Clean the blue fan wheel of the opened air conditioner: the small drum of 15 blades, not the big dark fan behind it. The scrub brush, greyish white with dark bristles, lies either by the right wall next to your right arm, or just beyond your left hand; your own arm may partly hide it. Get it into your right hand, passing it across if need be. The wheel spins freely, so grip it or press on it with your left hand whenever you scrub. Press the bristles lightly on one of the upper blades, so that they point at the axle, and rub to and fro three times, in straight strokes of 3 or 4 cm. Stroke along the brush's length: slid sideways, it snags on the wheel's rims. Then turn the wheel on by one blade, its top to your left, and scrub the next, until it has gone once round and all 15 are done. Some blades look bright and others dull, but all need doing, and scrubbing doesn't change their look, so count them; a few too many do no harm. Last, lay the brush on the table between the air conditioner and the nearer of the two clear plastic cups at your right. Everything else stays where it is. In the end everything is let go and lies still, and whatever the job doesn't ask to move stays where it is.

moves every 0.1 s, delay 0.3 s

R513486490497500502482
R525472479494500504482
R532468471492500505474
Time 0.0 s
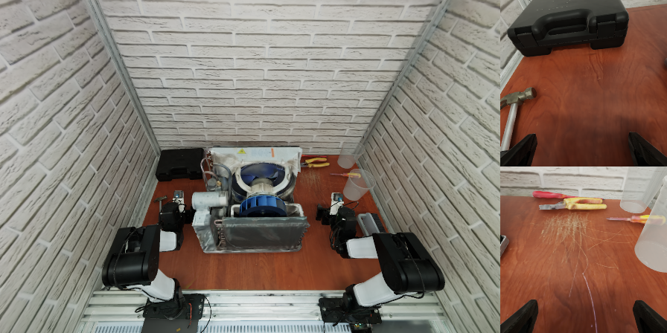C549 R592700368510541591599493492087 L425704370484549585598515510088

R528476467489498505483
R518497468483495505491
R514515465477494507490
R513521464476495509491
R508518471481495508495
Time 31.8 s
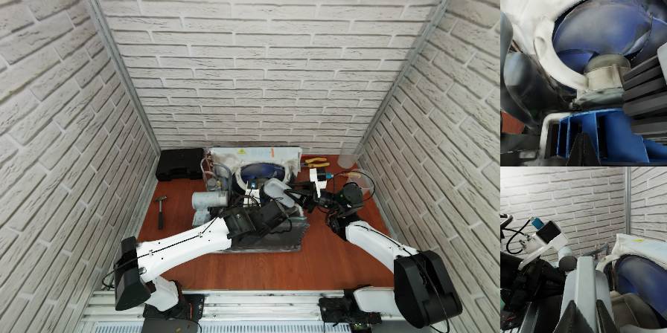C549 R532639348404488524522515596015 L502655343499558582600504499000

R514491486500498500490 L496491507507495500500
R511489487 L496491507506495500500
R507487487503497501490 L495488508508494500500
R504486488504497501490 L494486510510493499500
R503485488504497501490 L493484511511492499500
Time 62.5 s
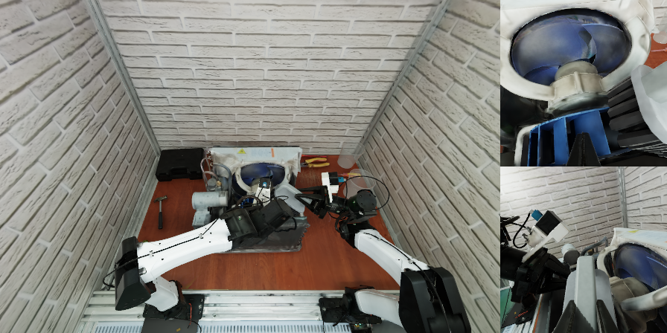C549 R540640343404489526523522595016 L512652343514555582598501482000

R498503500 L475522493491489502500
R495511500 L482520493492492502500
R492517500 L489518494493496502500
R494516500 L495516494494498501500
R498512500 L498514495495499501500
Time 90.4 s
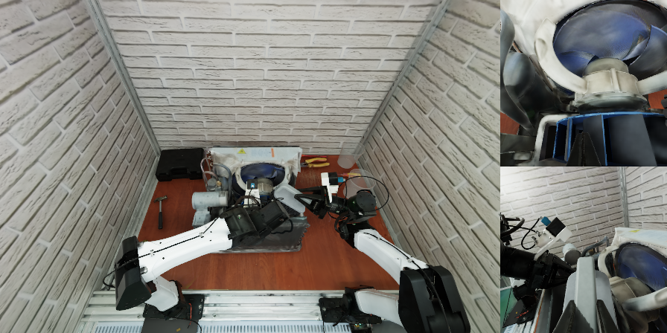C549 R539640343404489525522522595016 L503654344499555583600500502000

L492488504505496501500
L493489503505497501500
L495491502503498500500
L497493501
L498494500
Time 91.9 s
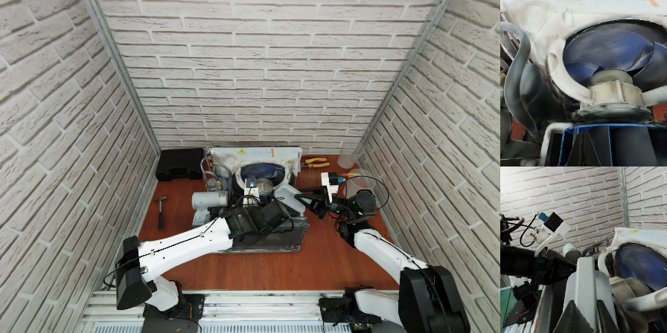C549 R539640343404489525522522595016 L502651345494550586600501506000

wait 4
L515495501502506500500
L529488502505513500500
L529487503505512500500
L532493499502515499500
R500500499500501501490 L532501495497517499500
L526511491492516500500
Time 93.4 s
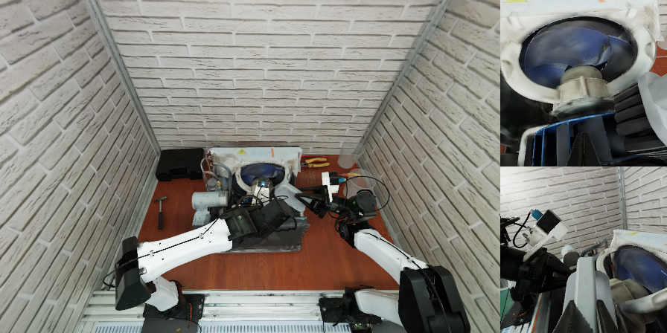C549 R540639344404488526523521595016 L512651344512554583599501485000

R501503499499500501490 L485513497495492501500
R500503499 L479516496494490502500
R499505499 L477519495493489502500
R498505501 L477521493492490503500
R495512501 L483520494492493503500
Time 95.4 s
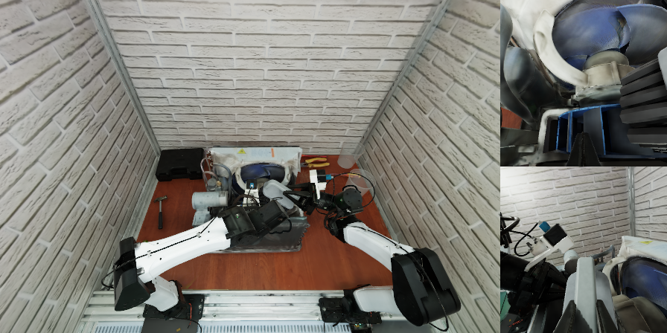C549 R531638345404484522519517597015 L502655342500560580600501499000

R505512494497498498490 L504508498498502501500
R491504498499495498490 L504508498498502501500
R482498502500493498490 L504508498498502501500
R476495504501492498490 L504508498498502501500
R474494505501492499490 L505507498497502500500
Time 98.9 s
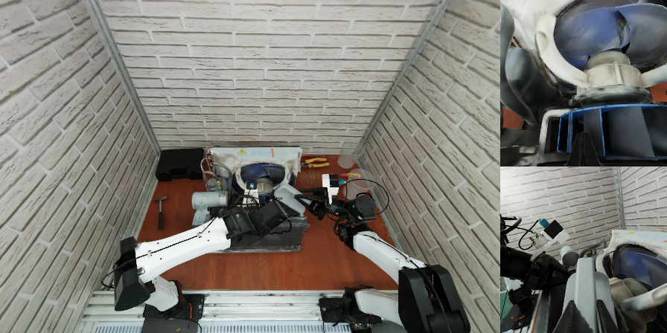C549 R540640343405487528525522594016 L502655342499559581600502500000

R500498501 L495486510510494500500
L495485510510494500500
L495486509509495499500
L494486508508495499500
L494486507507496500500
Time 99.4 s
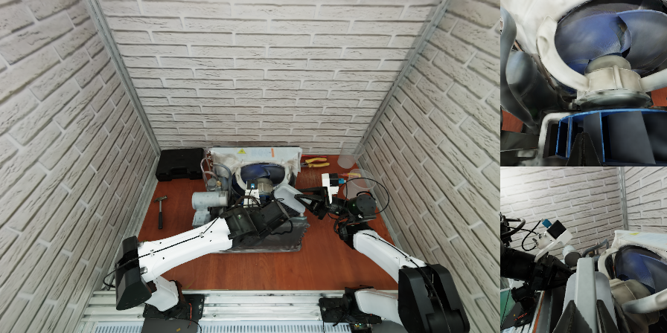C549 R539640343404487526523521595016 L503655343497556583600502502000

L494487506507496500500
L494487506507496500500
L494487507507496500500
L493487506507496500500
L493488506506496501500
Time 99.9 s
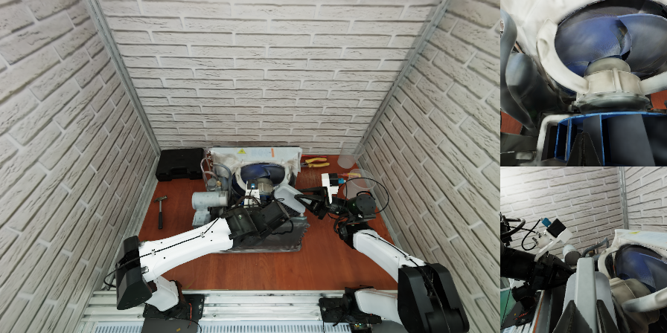C549 R539640343404487525522521595016 L503655344497555583600502502000

L492489505505496501500
L493490504504497501500
L495492502503498501500
L497493501
L498495500
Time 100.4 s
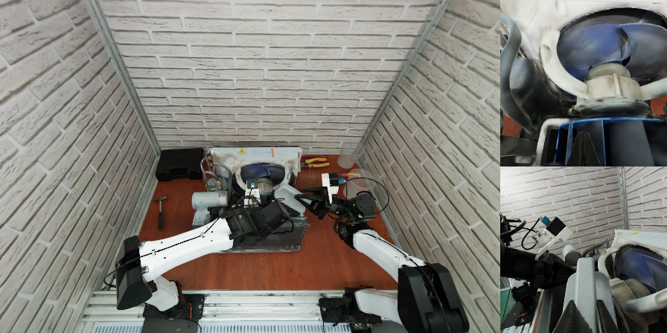C549 R539640343404487525522521595016 L502653345496552585600501504000

L499496500
L499496500
L500497500
L500497499
L500498499
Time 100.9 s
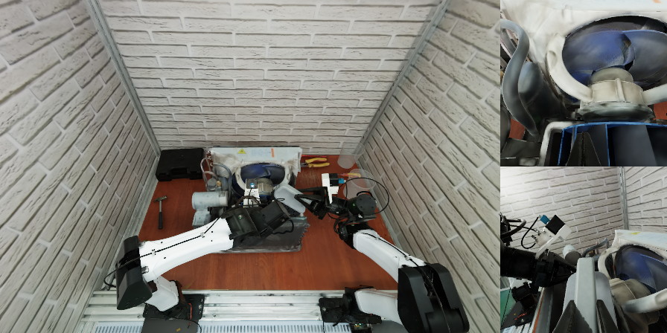C549 R539640343404487525522521595016 L502652345494550586600502506000

hold
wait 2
L514492501503506499500
L527485503506512499500
L534488500503517498500
L538495495498519497500
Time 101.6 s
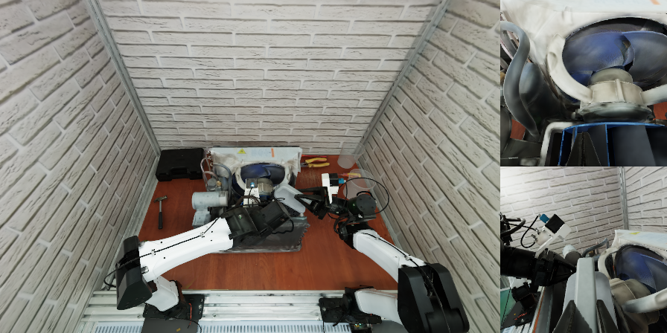C549 R539640343404487525522521595016 L502652345494550586600503505000

L529507490492517498500
L521516487488515498500
L514514489490510498500
L510510492493507498500
R500500500500501501490 L500508495495501499500
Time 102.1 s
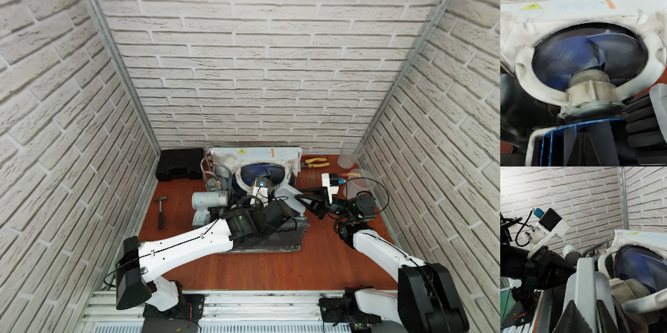C549 R539640343404487525522521595016 L510651345508552585599504488000

L494509496495497499500
L487513495494494499500
L482516494493491499500
R498504500 L481518493492491500500
R497506500 L480521493491491501500
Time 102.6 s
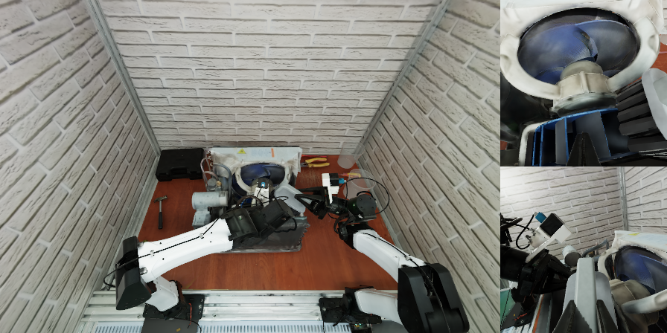C549 R539639343404486526523520595016 L510652343510555583599502487000

R494513500 L486519493492494501500
R492520499 L492517493493497500500
R492519498 L498515494494499500500
R494514497 L500513495495500499500
R491502499502498500490 L501513495495500499500
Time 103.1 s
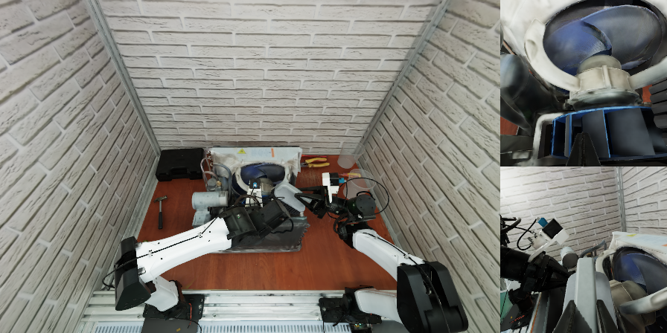C549 R539641344405486527524521595016 L504654343501558581600502497000

R485499500502497500490 L502512495495501499500
R479496502502495500490 L502512495495501500500
R476495503502495500490 L502511496496501500500
R476495504501495499490 L503510496496502500500
R476495504501495499490 L503509497497502500500
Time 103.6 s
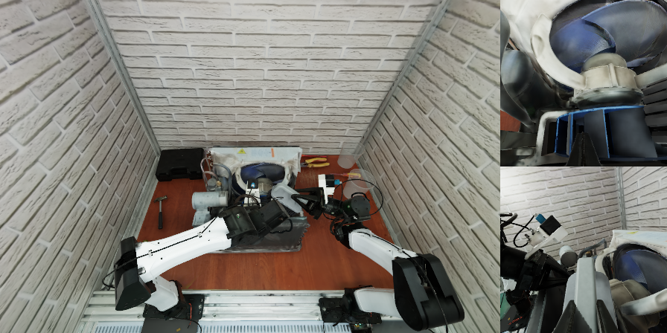C549 R536641345405484526522520595016 L503655343500559581600501499000

R489502501499498499490 L504509497497502501500
R502509498498500498490 L505508497497502500500
R513515495497502498490 L506507497497502500500
R518518492496503498490 L506507497497502500500
R520520489496503497490 L505507497497502500500
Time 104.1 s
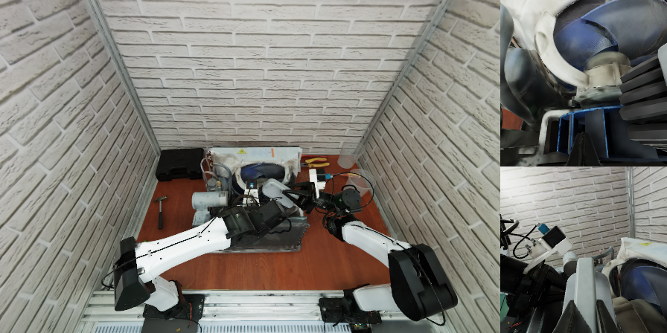C549 R530638346404483521518517597016 L502655343499559581600501500000

R519519486496502497490 L505507497497502500500
R505512489498498498490 L505507497497502501500
R492505493499495498490 L505507497497502501500
R482499497500493498490 L505507497497502500500
R477496500501492499490 L505507497497502501500
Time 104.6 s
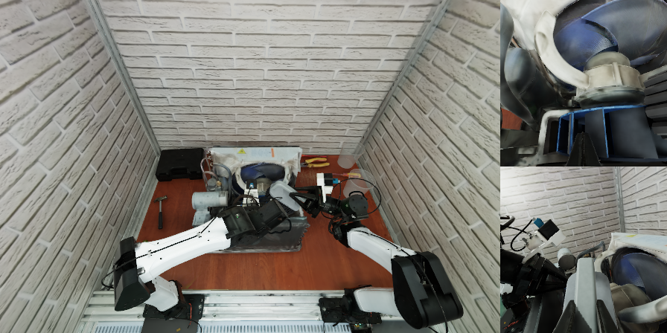C549 R537642346406484529525520595016 L502655343499559581600501500000

R475495501501492499490 L505507497497502501500
R476495502501494499490 L505507497497502500500
R489502498500497498490 L505507497498502500500
R502509496498499498490 L505507497498502500500
R512515494497501498490 L505507497498502500500
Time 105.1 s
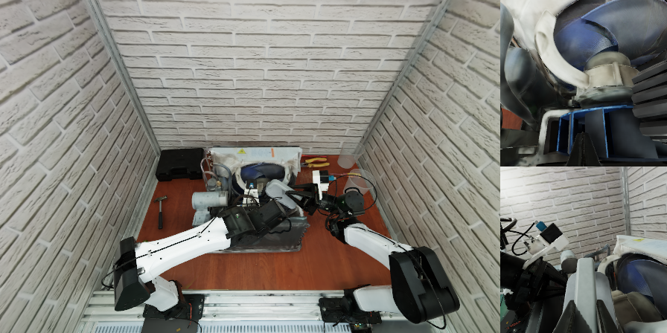C549 R531639347404483522519518596016 L502655343499559580600501500000

R516518491496502497490 L505507497498502500500
R519519488496502497490 L505507498498502500500
R519519485496501497490 L505507497497502500500
R505512489498498498490 L505507497497502501500
R492505493499495498490 L505507497497502501500
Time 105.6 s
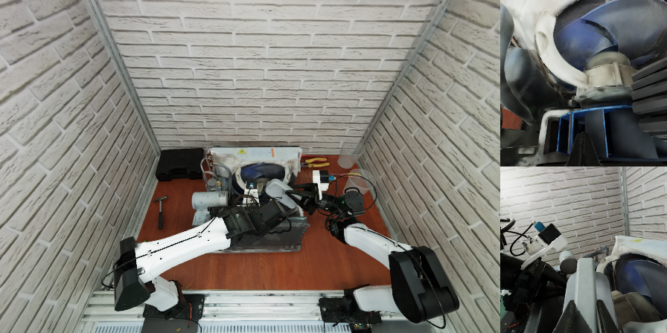C549 R534640347405483526523519595016 L502655343499559581600501500000

R482499497501493498490 L505507497497502501500
R477496499501492499490 L505507497497502501500
R475495500501492499490 L505507497498502501500
R476496501501494499490 L505507498498502500500
R489502498499497498490 L505507498498502500500
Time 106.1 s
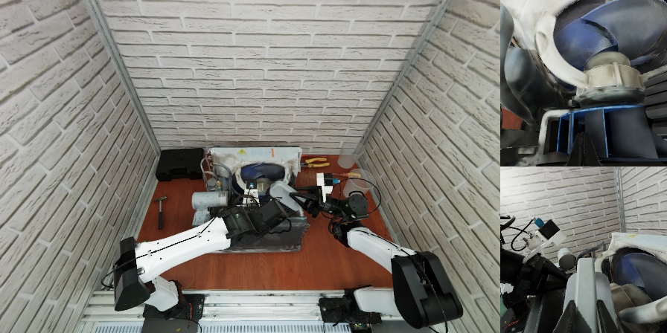C549 R534640346405484526522519596016 L502655343499559580600501500000

R502509497 L505507497498502500500
R512515495497501498490 L505507497498502500500
R516518491496502497490 L505507498498502500500
R519519488496502497490 L505507498498502500500
R518519485496501497490 L505507498497502501500
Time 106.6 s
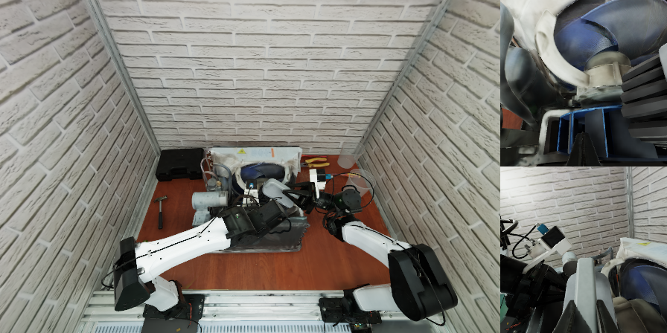C549 R531638347404483523519518596016 L502655343499559580600501500000

R516506487497499497490 L505507497497502500500
R513495488498498498490 L505507498497502501500
R509490489498497498490 L505507497497502501500
R504493490499496499490 L504506498498502501500
R499499492499496499490 L504505499499501500500
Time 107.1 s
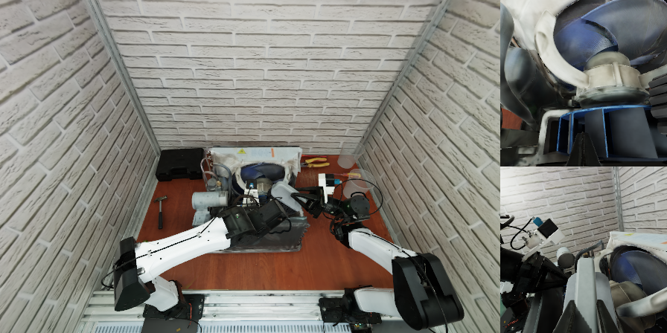C549 R539641346406485529526520594016 L502655343499559581600501500000

R498501494499496499490 L502501502502499501500
R498500495500497498490 L500497504504498501500
R498500495500497498490 L499495506506497501500
R498500495500497499490 L498492507508496501500
R498499495501497499490 L497490509509495501500
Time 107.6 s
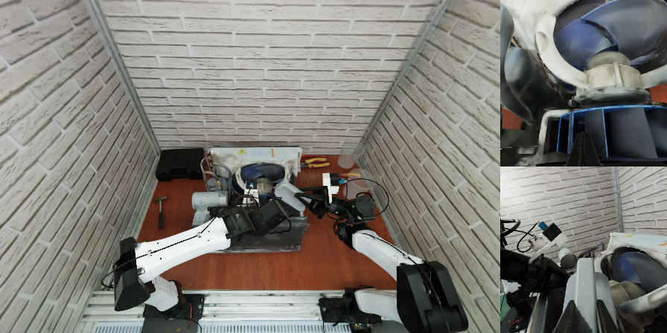C549 R540640344405485529525522594016 L502655343499559581600501500000

R498499494501497499490 L496488510510494501500
R499499495501497499490 L495485512511493501500
R499498496 L495485512511493501500
R500498497 L495486512510494500500
R500498498 L495486511510494500500
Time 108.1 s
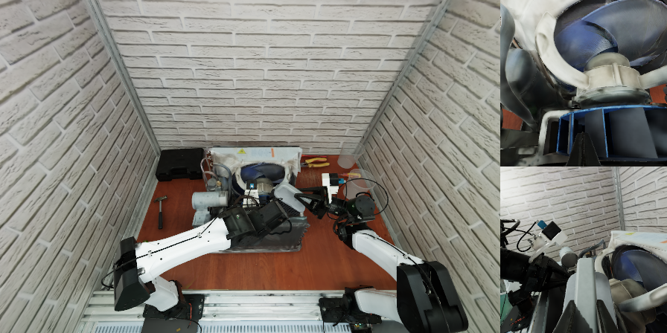C549 R540640344405486528524522594016 L502655343499558582600501500000

R500498499 L495486510509494500500
R500498500 L494486510509494500500
L494486510509494500500
L494486509509495501500
L493487508508495501500
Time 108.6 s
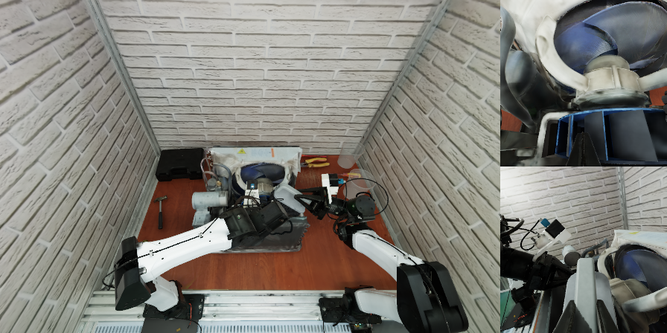C549 R539640343404486526523522595016 L503655343498557582600501501000

L492488506507496501500
L491489505506496502500
L492490504505497502500
L493492503503497501500
L495494501
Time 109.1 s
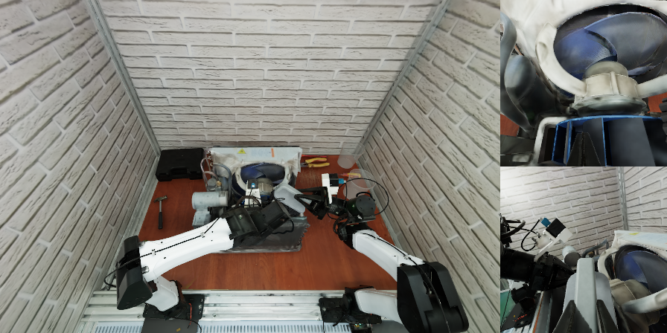C549 R539640343404486526523521595016 L503653345497553585600500503000

L497496500
L498497499
L498497499
L499497499
L499497499
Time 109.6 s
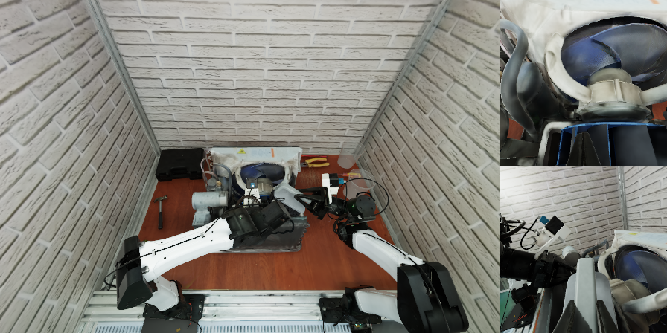C549 R539640343404486526523522595016 L502652345494550586600501506000

L500497500
L500496500
L501496500
L501497500
hold
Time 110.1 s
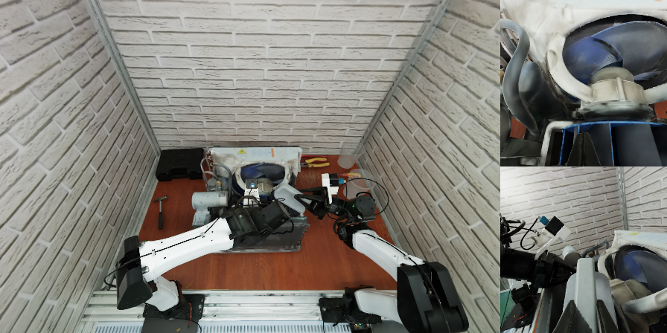C549 R539640343404486526523522595016 L502652345494551586600503506000

hold
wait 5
L514494501503507500500
L528487503505513500500
L530487503506514500500
L532495498501516501500
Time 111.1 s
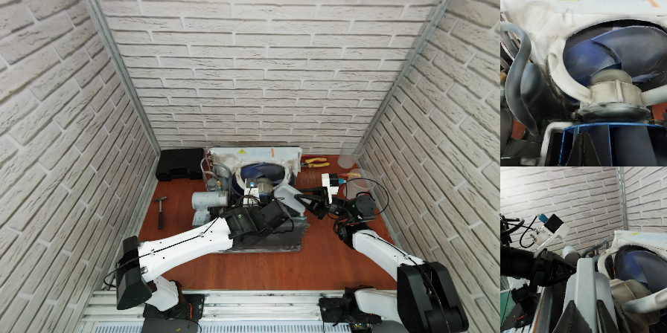C549 R539640343404486526523522595016 L502651345495550586600501505000

L533504493496518501500
L526514488491517502500
R500500500 L519520486488515502500
L513516489491510502500
R499500500 L508512492494507502500
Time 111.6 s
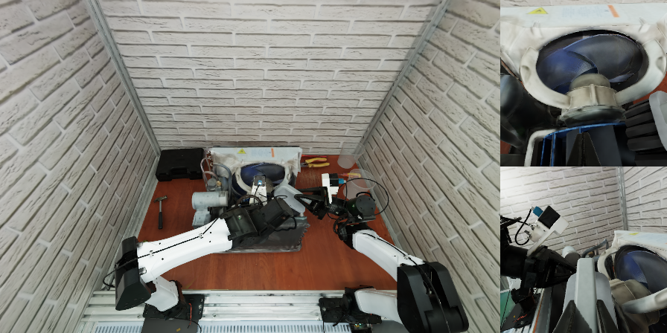C549 R539640343404486526523522595016 L510649345509550586599501490000

L500509495497501502500
R499499500501501500490 L493509497497497502500
L485513496496493502500
L478516496494490503500
R499502500 L476519494493490504500
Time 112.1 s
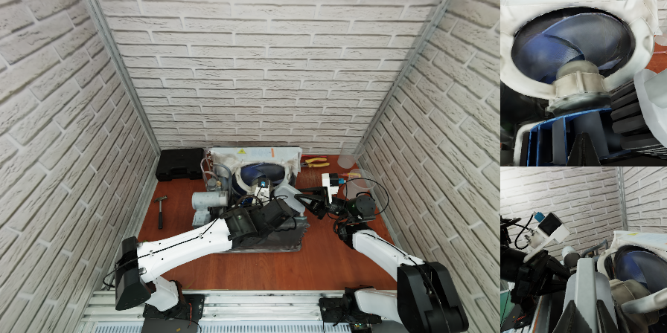C549 R539640343405486526523522595016 L512652343513556582599499484000

R498504499 L477522493492491504500
R494511499 L484520493493494505500
R491519499 L490518494494497504500
R491519499 L495516495495499504500
R494518499 L499514496496501504500
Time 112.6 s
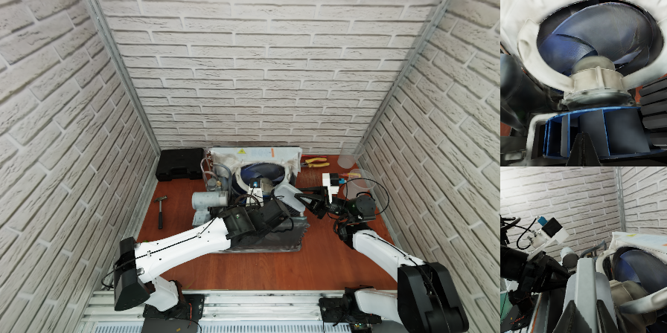C549 R539639344405485528525521595016 L505654343504559581600498497000

R491510501499498499490 L500513496496501503500
R485504502500497500490 L501513496496501503500
R480501504500495500490 L501512496496501503500
R478497507501496500490 L501512496497502503500
R478497507501496500490 L503511497497502503500
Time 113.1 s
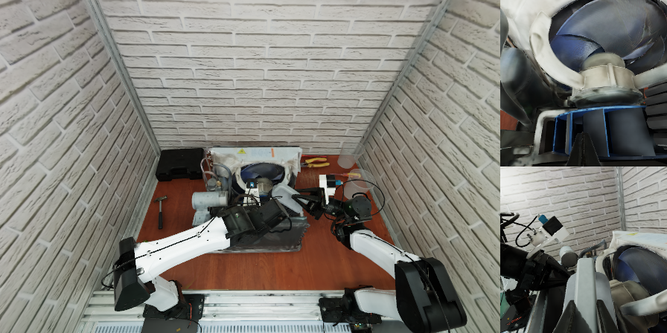C549 R536642344405485526523520595016 L503654342502560580600498499000

R478497507500496500490 L503510497498502502500
R491504504499498499490 L503509498498502502500
R504511501497501499490 L503509498498502502500
R514517497496503498490 L504508498498502501500
R518520494496503498490 L505508498498502500500
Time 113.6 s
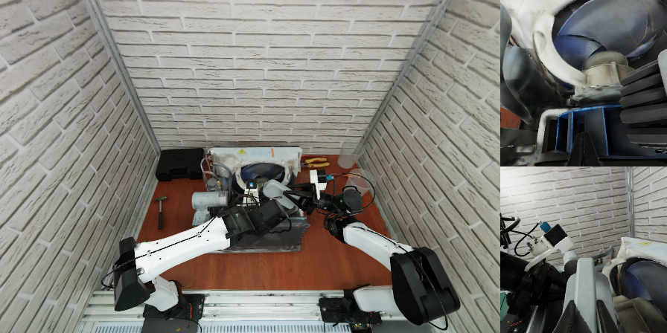C549 R529637346404483521518517597016 L502655342500560580600500500000

R520520491496503498490 L505507498498502500500
R519520489496502498490 L506507498497502500500
R506513491497498499490 L507507498497502499500
R493506494499495499490 L506506498497502499500
R483501497500493499490 L506506498497502499500
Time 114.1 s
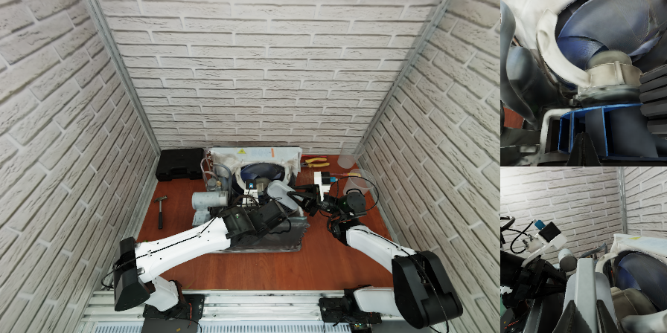C549 R535641346405485528525519595016 L502655342499560580600502500000

R478498500500493500490 L506506498497502499500
R476497502500493500490 L506506498498502499500
R477497504500494500490 L506506498498502499500
R491504503499498499490 L506506498497502499500
R504511500497501499490 L506506498497502500500
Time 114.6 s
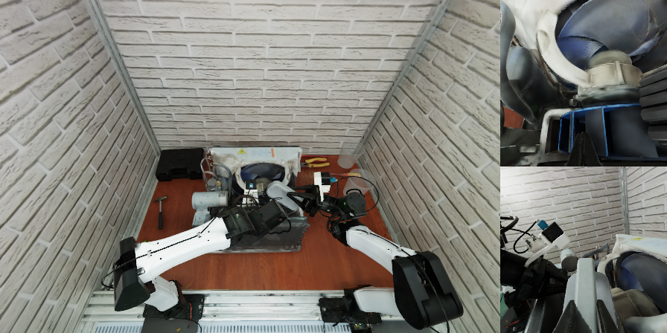C549 R532639345404484523520518596016 L502655342499560580600502500000

R514516497496503498490 L506506498498502499500
R518519494496503498490 L506506498498502499500
R520520491496503498490 L506506498497502499500
R520520489496502498490 L506506498497502500500
R506513491498498499490 L506506498498502499500
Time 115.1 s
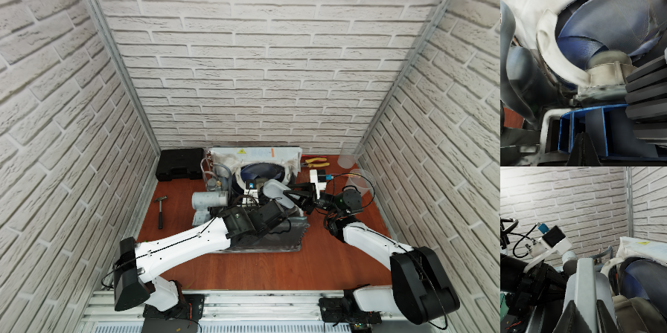C549 R532639346404484524521518596016 L502655342499560580600502500000

R493506494499495499490 L506506498498502499500
R482501497500493500490 L506506498497502500500
R477498500500493500490 L506506498497502500500
R476496503500493500490 L506506498498502499500
R477497504500494500490 L506506498498502499500
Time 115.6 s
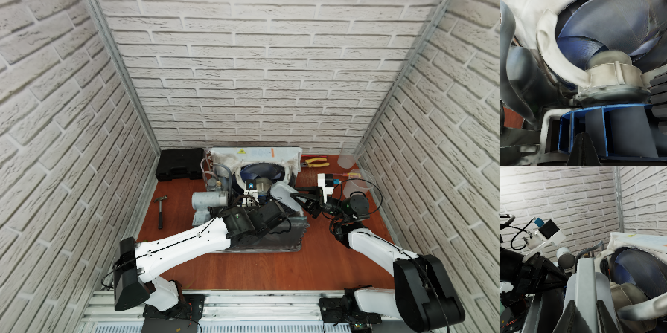C549 R535641345405484527524519595016 L502655342499560580600502500000

R491505503498498499490 L506506498498502499500
R504512500497501498490 L506506498498502499500
R514517497496503498490 L506506498497502499500
R518519493496503498490 L506506498497502499500
R520521491495503498490 L506506498498502499500
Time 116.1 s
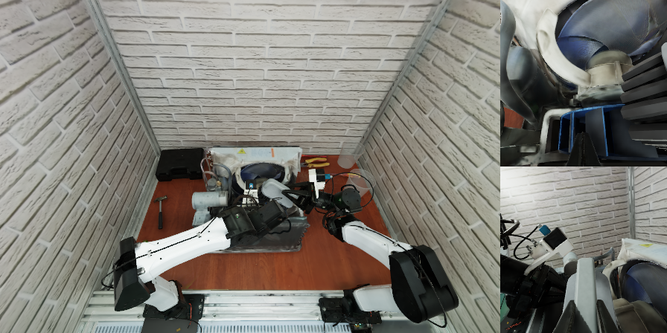C549 R529638346404483521518517597016 L502655342499560580600502500000

R519520489496502498490 L506506498498502499500
R517507489497500499490 L506506498497502499500
R514496490497498499490 L506506498497502499500
R510491491498497499490 L506506498498502499500
R504497492497496499490 L506505498
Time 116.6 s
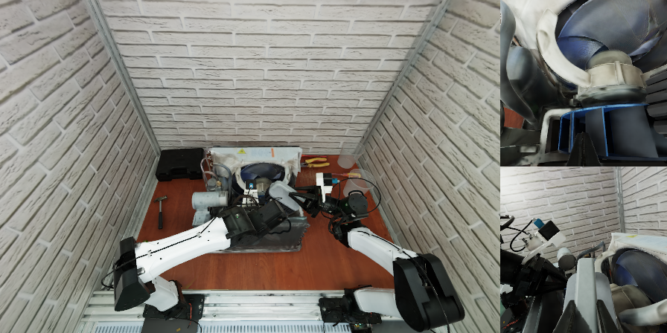C549 R537641346406485529526519595016 L502655342499560580600502500000

R499503494497496499490 L505504499499501499500
R498507496497496499490 L503500502502499500500
R498507496497496499490 L501496504504498500500
R498507496497496499490 L500494506506497500500
R498507497497497499490 L499492507507496499500
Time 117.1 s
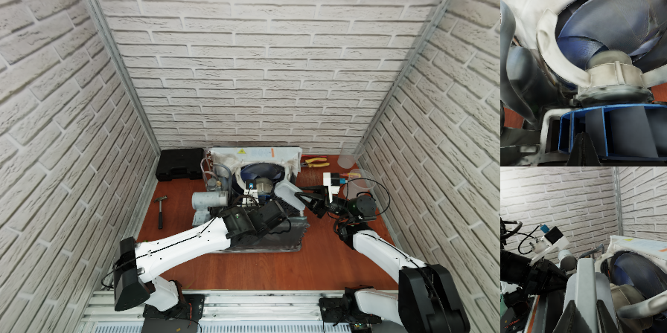C549 R540638344406484529526519595016 L502655342499560580600502500000

R498506497497497499490 L498490509508495499500
R498506497498497499490 L497487510509494499500
R499506498498497499490 L495485511510494499500
R499506499498498499490 L495485510510494499500
R499505499 L495485509509495499500
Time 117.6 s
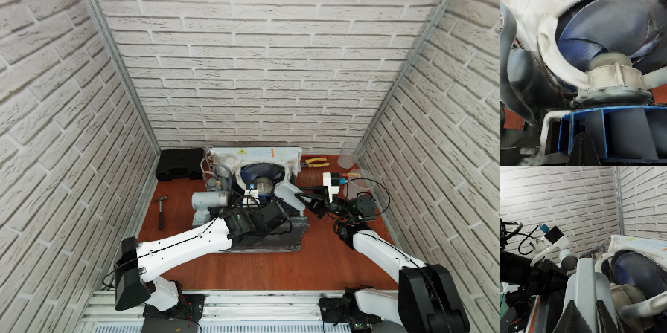C549 R539638344405485528525519595016 L502655343497557582600503501000

R500502499 L495486508508495499500
L495486507508495499500
L495486507508495498500
L495486507507495498500
L495486507507496499500
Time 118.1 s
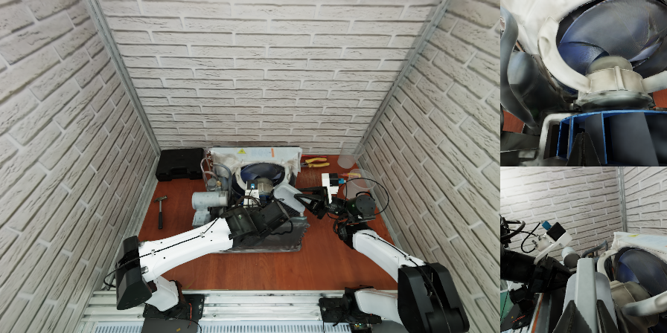C549 R539639343405486526523520595016 L502655344496556583600503502000

L494487506506496499500
L494488505506496499500
L493489504505497500500
L494491503503497500500
L495493502
